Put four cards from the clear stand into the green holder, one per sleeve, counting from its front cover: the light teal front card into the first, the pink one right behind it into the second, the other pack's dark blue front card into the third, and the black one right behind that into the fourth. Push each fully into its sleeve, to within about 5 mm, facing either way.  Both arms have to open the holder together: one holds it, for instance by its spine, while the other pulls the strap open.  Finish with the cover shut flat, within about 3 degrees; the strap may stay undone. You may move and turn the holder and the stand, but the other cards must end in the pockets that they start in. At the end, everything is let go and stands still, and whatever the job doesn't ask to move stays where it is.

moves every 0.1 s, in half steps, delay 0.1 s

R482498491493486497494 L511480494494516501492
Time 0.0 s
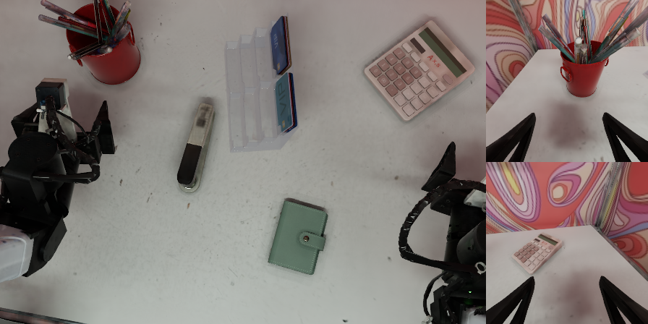C577 R584682295533525591594503466090 L430687318496543590599511499090

R464496481487472494494 L520462488490532500492
R448490473482460493491 L532438486488546500487
R438482473480452494494 L539426488488552500491
R435492472476450492491 L548434485482558501487
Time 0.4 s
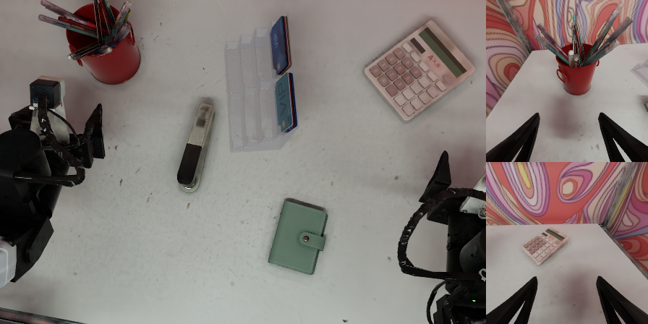C577 R579681293523529593597499477081 L431681316506546588599510487076

R433506468472448491494 L550450476476562503492
R430512467470446492491 L549454470474564503488
R432510466470446492494 L550452466474564501491
R431500471472446493491 L557452467476566503488
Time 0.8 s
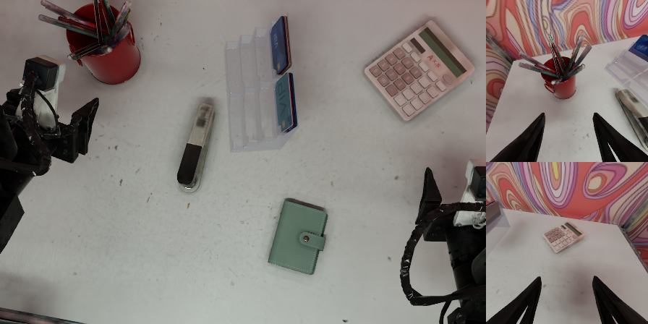C577 R571680288502540592600494500070 L435672316527554580592509462061

R432490472474446493494 L561452470478566502492
R431490471474446493491 L571466476480564504490
R430492467474446493494 L576482481479562506494
R430492463474446493491 L587496487479562508492
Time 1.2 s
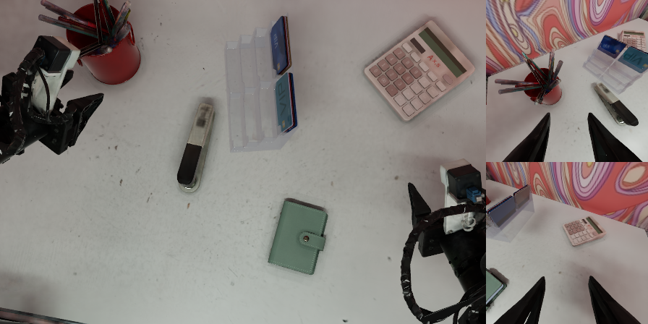C577 R563679284483551584597492525059 L442664315546561564578506438047

R429490461475446495493 L597498494482562510495
R430488463477448494490 L600504501486558511493
R432486462479450496494 L597508506488552511500
R443490466481458498500 L580510503492544510500
